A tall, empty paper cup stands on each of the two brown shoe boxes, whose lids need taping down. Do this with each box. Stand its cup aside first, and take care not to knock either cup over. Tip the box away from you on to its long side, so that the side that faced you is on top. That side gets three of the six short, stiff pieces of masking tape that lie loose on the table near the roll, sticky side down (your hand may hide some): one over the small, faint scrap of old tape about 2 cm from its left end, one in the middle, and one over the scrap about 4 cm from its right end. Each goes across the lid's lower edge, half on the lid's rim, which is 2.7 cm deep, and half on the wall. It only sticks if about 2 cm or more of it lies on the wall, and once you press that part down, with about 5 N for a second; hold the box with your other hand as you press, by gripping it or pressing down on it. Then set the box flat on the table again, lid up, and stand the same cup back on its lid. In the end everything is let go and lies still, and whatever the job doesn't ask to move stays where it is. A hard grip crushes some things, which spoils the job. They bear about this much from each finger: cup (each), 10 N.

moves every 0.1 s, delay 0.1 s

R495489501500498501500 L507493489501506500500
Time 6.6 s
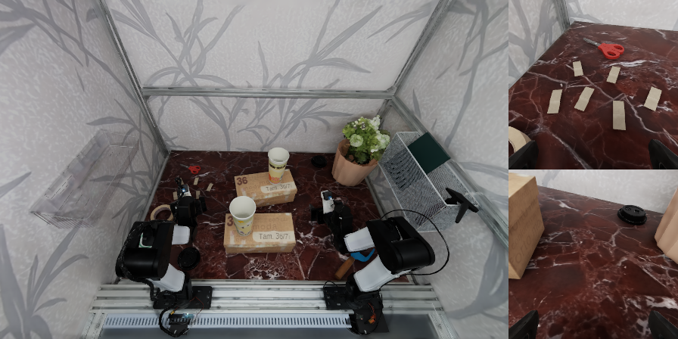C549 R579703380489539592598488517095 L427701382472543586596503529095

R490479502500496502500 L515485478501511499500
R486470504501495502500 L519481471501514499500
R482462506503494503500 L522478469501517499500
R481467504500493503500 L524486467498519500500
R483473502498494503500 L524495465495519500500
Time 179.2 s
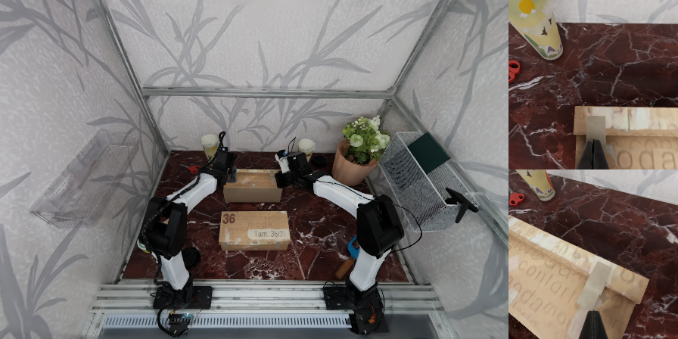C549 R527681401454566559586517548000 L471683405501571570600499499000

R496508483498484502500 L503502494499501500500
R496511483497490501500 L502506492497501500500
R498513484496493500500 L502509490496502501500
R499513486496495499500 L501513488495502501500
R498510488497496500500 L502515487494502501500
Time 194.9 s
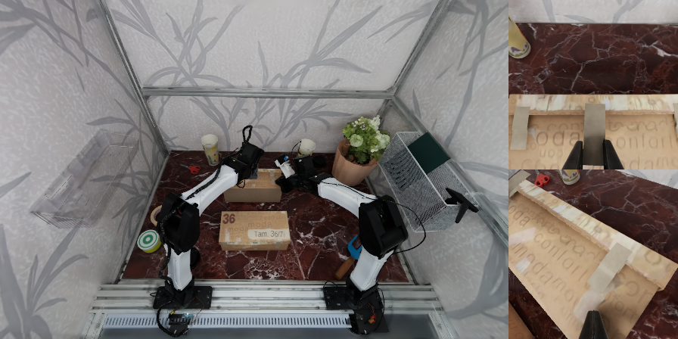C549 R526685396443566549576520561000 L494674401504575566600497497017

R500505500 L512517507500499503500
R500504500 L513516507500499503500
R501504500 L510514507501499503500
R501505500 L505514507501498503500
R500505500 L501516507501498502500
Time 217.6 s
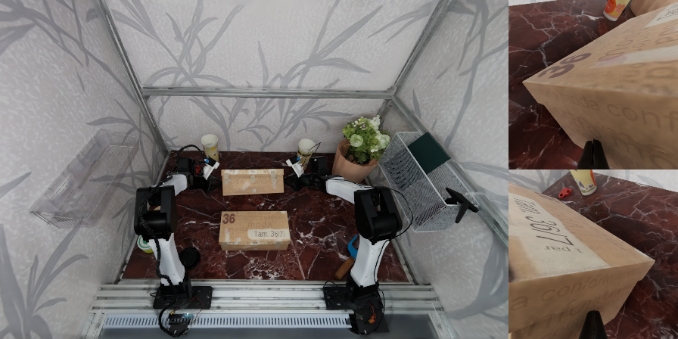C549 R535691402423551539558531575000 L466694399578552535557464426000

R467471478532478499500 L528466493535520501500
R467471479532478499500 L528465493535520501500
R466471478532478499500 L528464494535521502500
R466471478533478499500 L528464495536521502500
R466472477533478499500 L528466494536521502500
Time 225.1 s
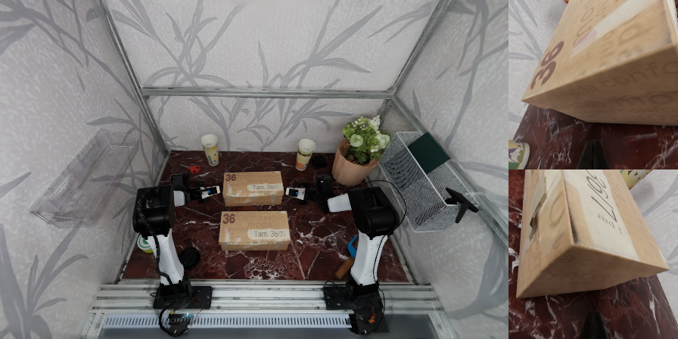C549 R541705398423540550518439577000 L459704400577540550521558421000

L487453502488477495500
L490456501486476494500
L494467498483475493500
L502478495481474493500
L509483493480474493500
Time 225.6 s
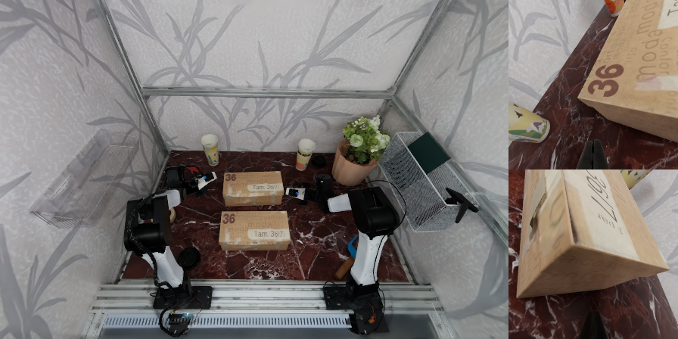C549 R541705398423540550518439577000 L456688401567542562545544422000

L519488492481474493500
L522491492482474494500
L526496491483472494500
L527499491483471494500
L528499491484470494500
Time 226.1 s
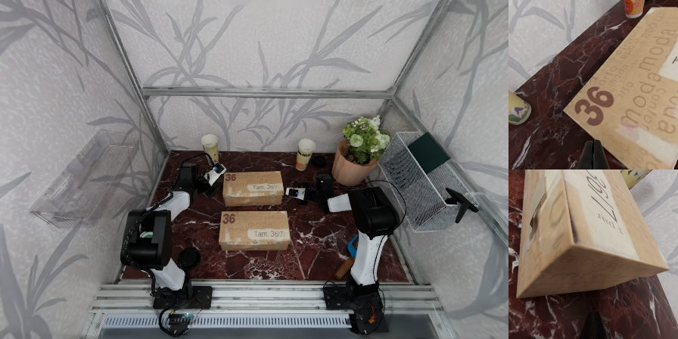C549 R541705398423540550518439577000 L467684397555552565566521428000

L526498492485470494500
L524496492486469495500
L521491494488470495500
L511485499494476497500
L503491502498480498500
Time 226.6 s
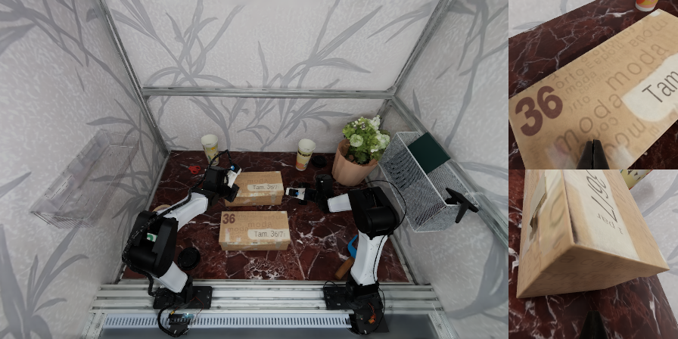C549 R541705398423540550518439577000 L483688390541565564583501445000

L499500502499483499500
L496505500499487501500
L497508497498492502500
L495508497499495503500
L494509496499496504500
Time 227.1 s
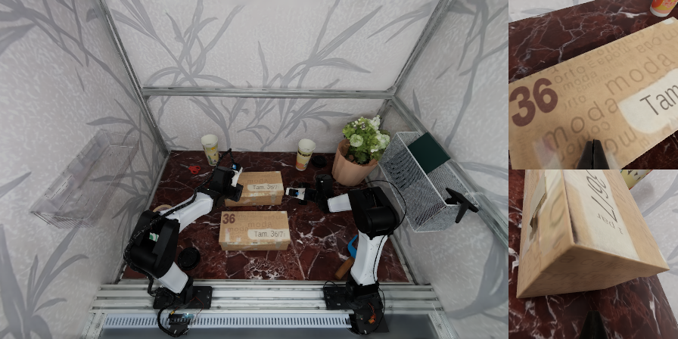C549 R541705398423540550518439577000 L484689389534568565590496457000

L494510495499497505500
L495510496498497505500
L495511495498497505500
L495511495498498505500
L495509495499498505500
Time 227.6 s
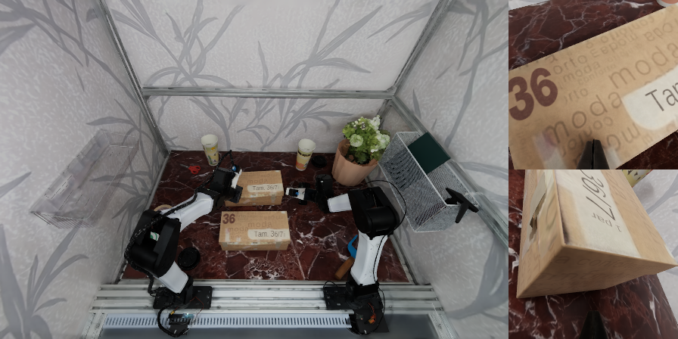C549 R541705398423540550518439577000 L483691388532570563591496458000

L495511494498498505500
L495510494499498505500
L496509495499498505500
L495509495499498505500
L495509495499498504500
L496509495499498504500
L496509495499498504500
L495509495499498504500
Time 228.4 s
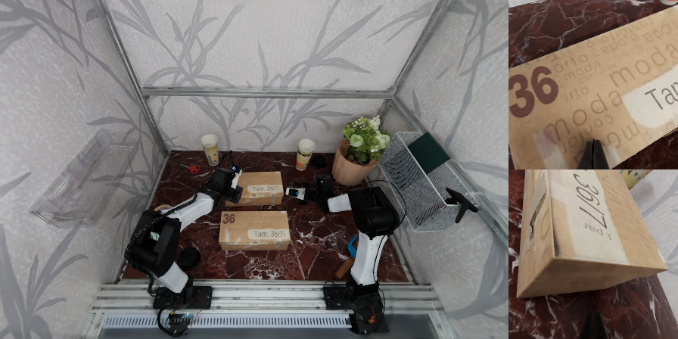C549 R541705398423540550518439577000 L483692388532571563591496459000

L495509495498499504500
L495509495498499503500
L495509495498499503500
R504497505498505503514 L498495500502499501500
R509495509497510506510 L500481506506499500500
R511493511496513508507 L501474509507499499500
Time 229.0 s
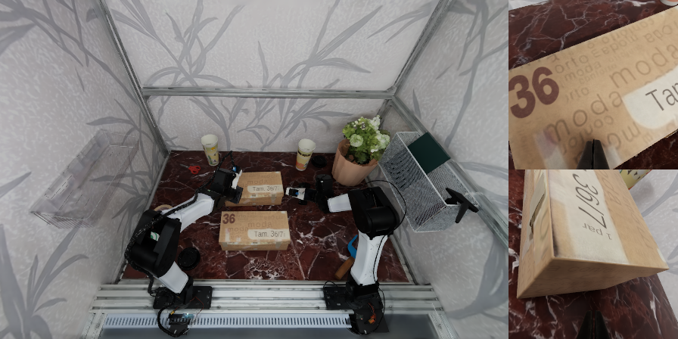C549 R541705398424540550520440578007 L483692388531570564591497459000

R516490516496517510508 L501475509507499499500
R518486520496520511508 L501475508507499499500
R521483523496522513515 L502475508508499499500
R522481524496523514510 L502475508508499498500
R523480524497524514515 L502475509508499498500
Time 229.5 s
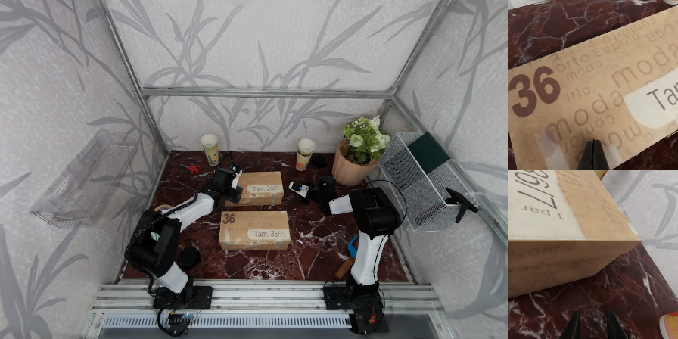C549 R547703402430537561541450576026 L483692388530571564591498459000

R523479524497524514510 L503475509508499498500
R523478524497525514515 L492473516510497498514
R524477524497525515510 L480474522511495497510
R525476524497525515515 L470480526511494497517
R526476524497525515510 L463485528510493498509
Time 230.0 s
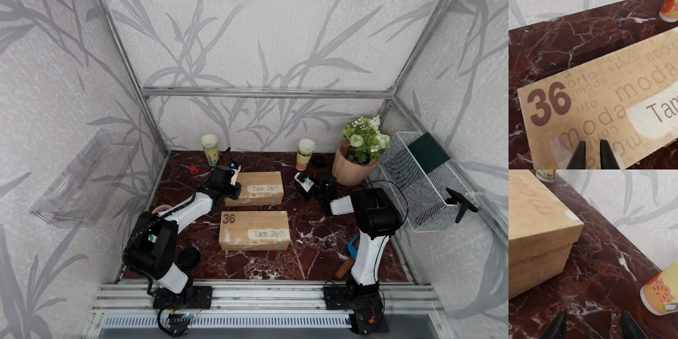C549 R554700409443534575566464566049 L480686392529565570593499463013

R526476525498525515515 L464487527510494498516
R526474526498526515510 L467489525510495499511
R526472527499526515515 L469491525509496499516
R526470527499526514510 L469494526509496499511
R526472526498526514515 L470499527508497499516
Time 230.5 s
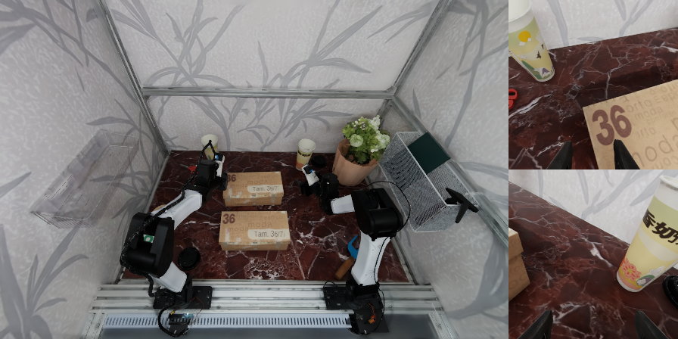C549 R562697415461533586586481547073 L465680402521556580597500475037

R525474525497525514511 L471501529508497499511
R523477527497524513514 L474503531508496499516
R521479529497522512509 L476503533509496499511
R514482536499517510505 L479506536510496499516
R508489542499513507500 L480510537510496498511
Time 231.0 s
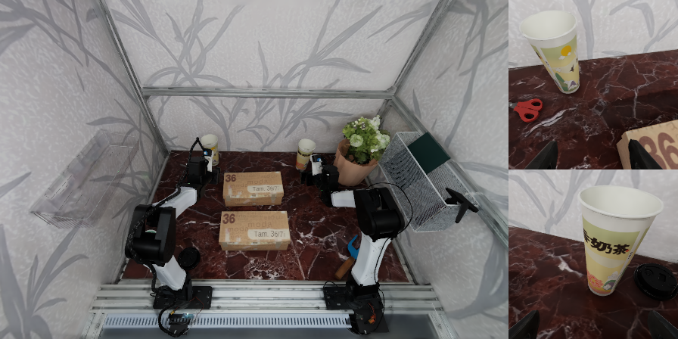C549 R570690424479533592597496523093 L454681412514549586599500484063

R505500532499509504500 L481513538510495498516
R503512518496506502500 L481513538510494498511
R503515505496504501500 L483512539510494498518
R502509505498503500500 L484510538510494498513
R501505506 L487507528508495499507
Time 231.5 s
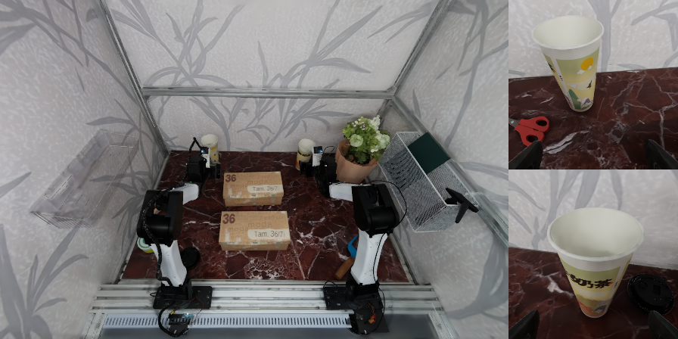C549 R571687432484533593599501516094 L449687425510541591599500490090

R501504506 L488506524506496499500
R501503505 L489505522505497499500
R500500504 L489507524504497499500
R499498503 L490510517502497499500
R498497502 L491513513
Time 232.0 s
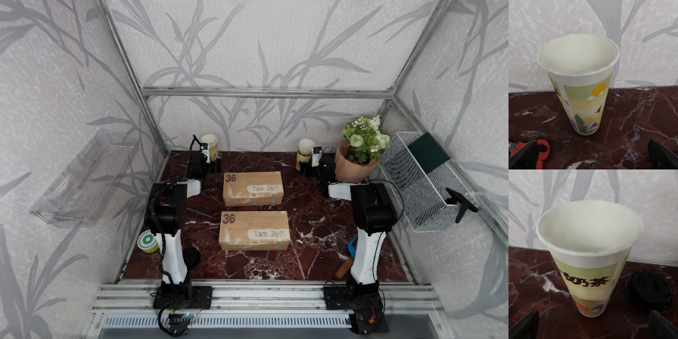C549 R572689433487534593599501514094 L447687434507534594600499493093

R499498501 L492512512
L492511513
L492512512
L492515511
L492517511499498500500
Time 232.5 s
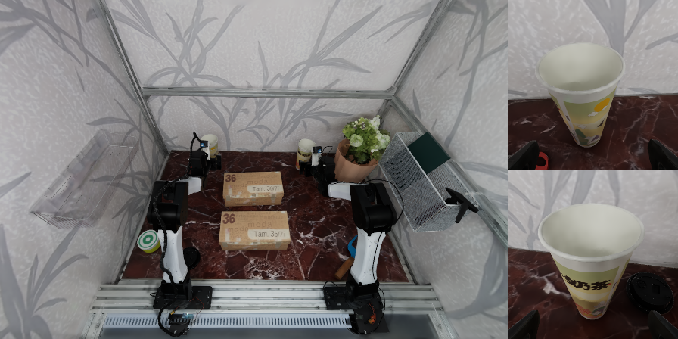C549 R572689433487533593599501514094 L447686438506532595600499494093

L492518509
L492519506497498500500
L493516504
L493514503
L493515502
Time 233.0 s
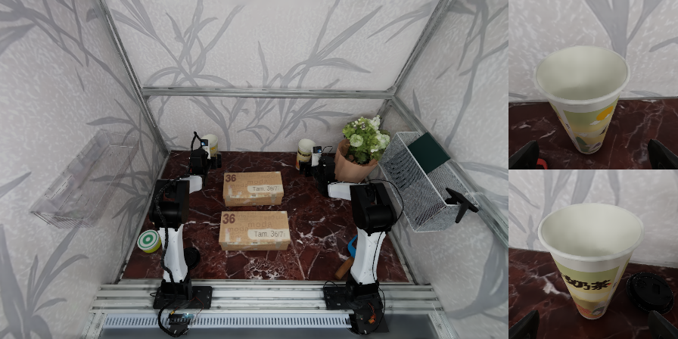C549 R572689433487534593599501514094 L446686441506531595600499494093

L493517501
L493517501
L494515501
L496510501
L499503500
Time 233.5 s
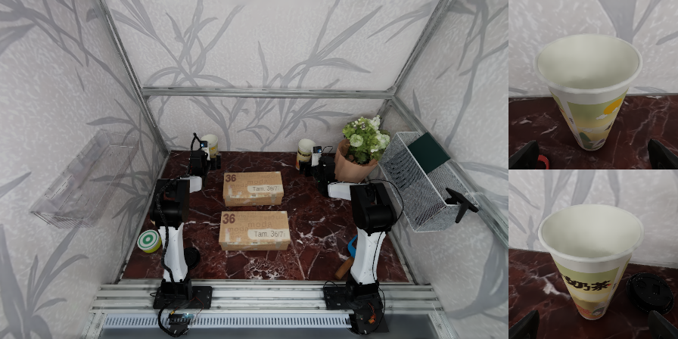C549 R572689433487533593599501514094 L445690441505533594600499496093

hold
L500498500
L501498500
hold
L501498500
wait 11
R497500512 L499496512
R495499523 L498494522
R495499522 L498496521
R496504518 L497509518
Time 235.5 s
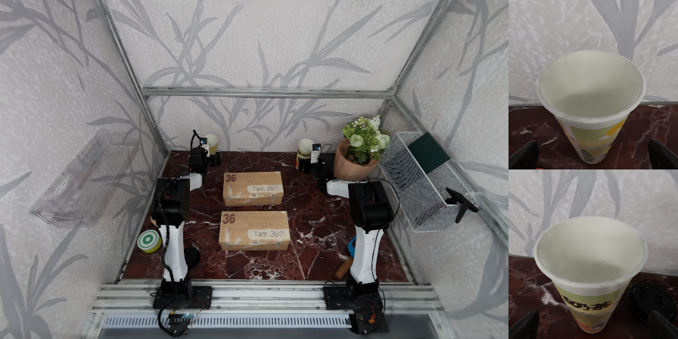C549 R571687438487530594599501514094 L445685446504529595600499496093

R496508514496500500500 L497520515494500500500
R496509516496500500500 L497522517494500500500
R497510509496500500500 L497520511494500500500
R497510507496500500500 L497518508495500500500
R497509506496500500500 L497516507495500500500
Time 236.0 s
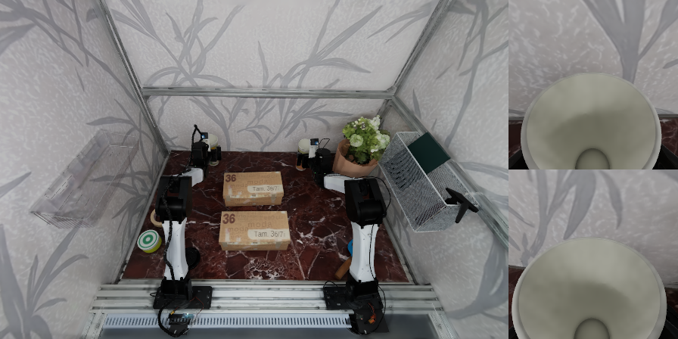C549 R570686445487530595599501514094 L445685452504529595600499496093

R497507508496500500500 L497515509496500500500
R497507507496500500500 L497517508496500500500
R497508506496500500500 L497517508495500500500
R497509506496500500500 L497517508495500500500
R497510504496500500500 L497516507495500500500
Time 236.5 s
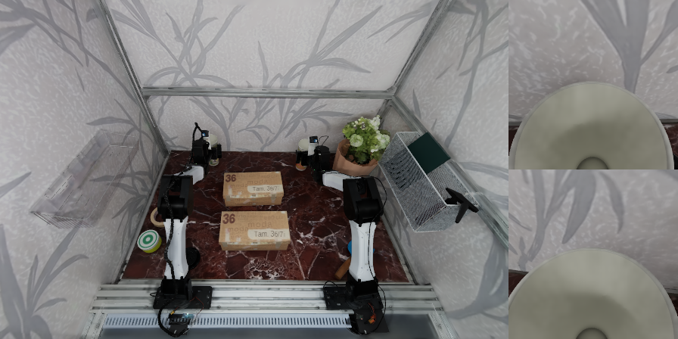C549 R570686449487530595599501514094 L445685456504529595600499496093

R498509502496500500500 L497516503496500500500
R498508499496500500500 L497518500496500500500
R498507498497500500500 L497518499496500500500
R498507498497500500500 L497518499496500500500
R498506498 L497518499496500500500
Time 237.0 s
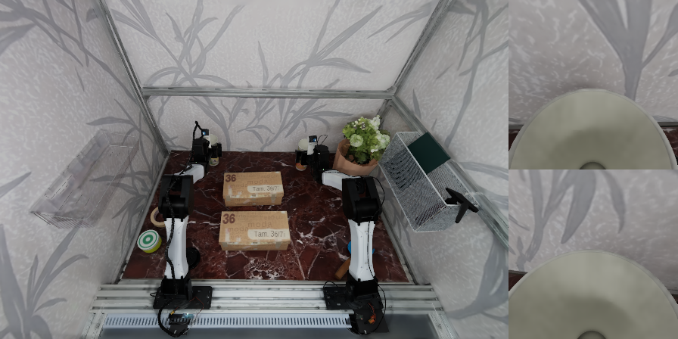C549 R570687451487531594599501514094 L445685458504530595600499496093

R498506498 L497516499496500500500
R498505499 L498511499497500500500
R499503499 L500505499
hold
hold
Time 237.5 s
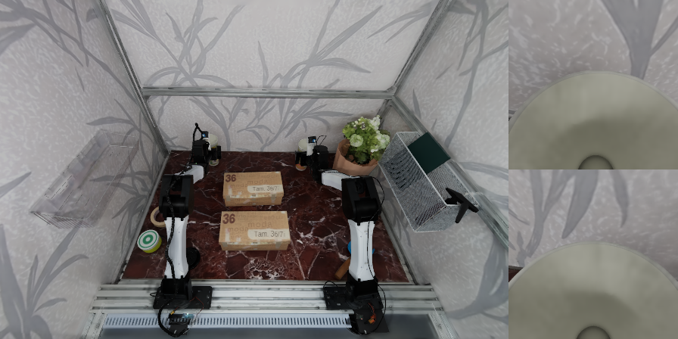C549 R569689450487533593599501514094 L444689457504533594600499496093

hold
hold
R501499501500500500488 L501499500500500500489
R501499501500500500488 L501500500500500500489
R501499501500500500493 L501499500500500500493
hold
